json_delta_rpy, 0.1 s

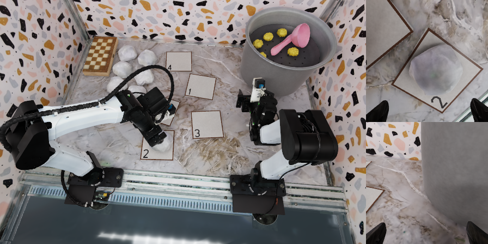R 365 -293 105, 96 2 -27, 5 -100 8, 92. L 165 93 91, 11 -17 -98, -79 -62 2, 91. Camera -169 -36 844, 45 2 -89, 5 -100 0

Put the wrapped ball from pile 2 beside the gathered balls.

{"left": {"position": {"x": -2.3, "y": -2.2, "z": -0.1}, "rotation": {"roll": 0.0, "pitch": 0.0, "yaw": -0.6}, "grip": 1.00}}
